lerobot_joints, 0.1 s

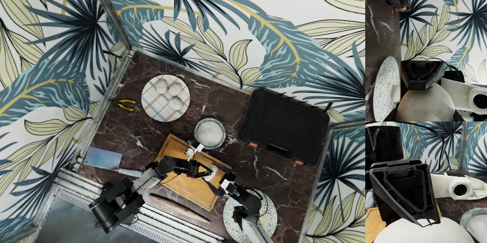R joints 28 106 32 73 -50 -2, 290 -3 148, 20 98 -1, 98 -20 0, 67. L joints -28 106 31 76 48 -90, 292 2 152, 22 -97 0, 1 0 100, 51. Camera 331 141 909, 14 6 -99, 42 -91 0
{"right_j1.pos": 27.7, "right_j2.pos": 106.0, "right_j3.pos": 31.5, "right_j4.pos": 73.3, "right_j5.pos": -49.5, "right_j6.pos": -1.9, "right_grip.pos": 74, "left_j1.pos": -28.5, "left_j2.pos": 106.2, "left_j3.pos": 30.8, "left_j4.pos": 76.0, "left_j5.pos": 48.3, "left_j6.pos": -90.3, "left_grip.pos": 56}

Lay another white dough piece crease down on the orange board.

{"right_j1.pos": 27.7, "right_j2.pos": 105.9, "right_j3.pos": 31.3, "right_j4.pos": 73.4, "right_j5.pos": -48.5, "right_j6.pos": -1.9, "right_grip.pos": 65, "left_j1.pos": -28.3, "left_j2.pos": 106.2, "left_j3.pos": 30.9, "left_j4.pos": 75.5, "left_j5.pos": 49.6, "left_j6.pos": -90.3, "left_grip.pos": 47}
